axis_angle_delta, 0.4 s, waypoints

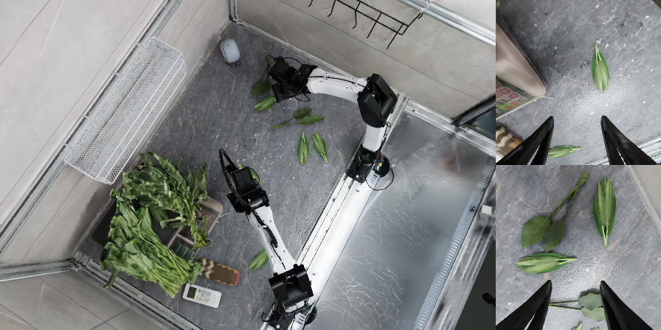R 396 -362 81, 23 -23 -95, -60 -80 4, 68. L 326 67 126, 21 -10 -97, -47 -88 -1, 67. Camera 235 199 1312, 11 -19 -98, -86 -50 0

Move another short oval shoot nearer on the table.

right position: 4.6 -10.9 -2.3; rotation: -0.17 -0.95 0.28 4.4; gripper: 6.8
left position: -2.7 -5.8 -6.9; rotation: -0.28 -0.56 0.78 8.0; gripper: 6.8
